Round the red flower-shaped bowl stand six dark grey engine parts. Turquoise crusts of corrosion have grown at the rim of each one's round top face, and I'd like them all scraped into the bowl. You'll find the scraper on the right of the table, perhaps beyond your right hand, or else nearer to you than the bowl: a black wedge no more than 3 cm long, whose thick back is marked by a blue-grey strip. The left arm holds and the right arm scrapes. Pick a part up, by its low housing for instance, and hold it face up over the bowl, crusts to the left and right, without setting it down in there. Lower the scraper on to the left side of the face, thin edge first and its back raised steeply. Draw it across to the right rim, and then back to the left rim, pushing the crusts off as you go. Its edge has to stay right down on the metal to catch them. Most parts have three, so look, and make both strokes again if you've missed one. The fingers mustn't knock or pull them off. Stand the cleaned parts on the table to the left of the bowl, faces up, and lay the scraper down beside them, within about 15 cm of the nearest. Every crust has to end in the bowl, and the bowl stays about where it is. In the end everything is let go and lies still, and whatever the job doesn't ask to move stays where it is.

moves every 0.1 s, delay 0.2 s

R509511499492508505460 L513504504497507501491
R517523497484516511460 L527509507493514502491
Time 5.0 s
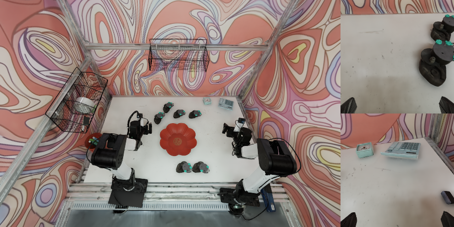C554 R603703378507532594599510489094 L452706383510545589600497491094

R523521501479525516475 L540505519492521503495
R525513505478530518495 L548497529493526504500
R523506505478533520500 L545493531495524503500
R522506500476535520500 L541494527496521503500
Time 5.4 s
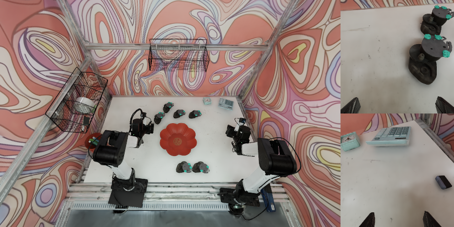C554 R607709378516546587595517474052 L459708387519550584598498479086

R521511494474536521500 L528501513496515502500
R520514491472537521500 L517504503496509502500
R518521487469537522500 L508504498498505501500
R517523484468537522500 L506501500499504501500
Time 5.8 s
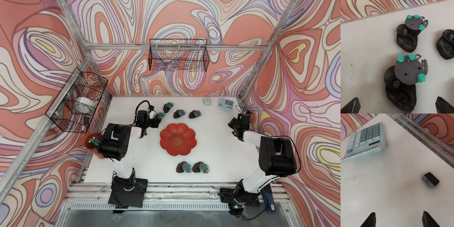C554 R613705384529564571578528444051 L469706395532553578593500462086

R518521481467537521500 L505499501500503500500
R519518479467537521500 L505498501
R521515482468536520500 L504498502
R520513485470535520500 L503497503
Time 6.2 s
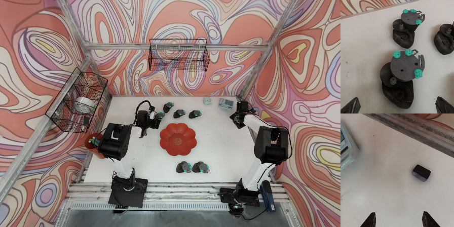C554 R617707388530583548553527419051 L470707394534555577592500460086

R519511491475529518500 L502498502
R517510495480524515500
R508509487484515511500
R500508481488509507500
